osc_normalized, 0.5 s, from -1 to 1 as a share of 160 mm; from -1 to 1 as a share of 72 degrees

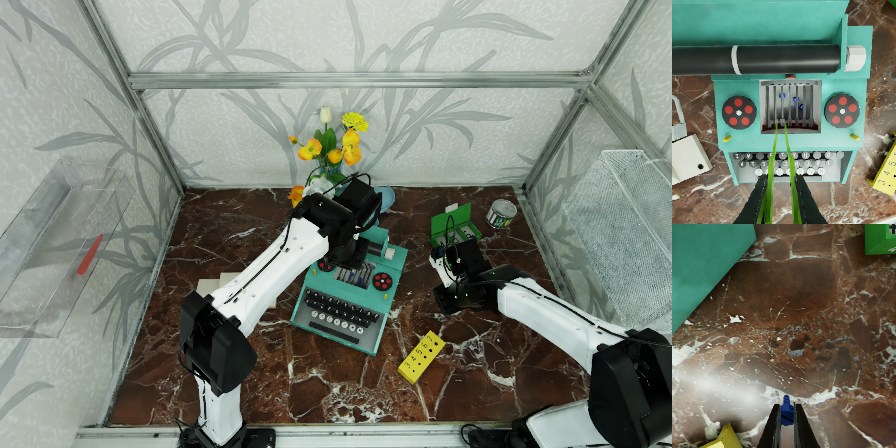R 311 -193 72, 36 7 -93, 35 -93 7, 12. L 341 57 205, 30 -12 -95, -36 -93 0, 20. Camera -79 74 873, 61 0 -79, 0 -100 0

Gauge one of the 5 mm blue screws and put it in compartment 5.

[0.755, -0.349, 0.057, 0.078, -0.206, -0.203, 1.00, 0.000, 0.000, 0.000, 0.000, 0.000, 0.000, 0.61]
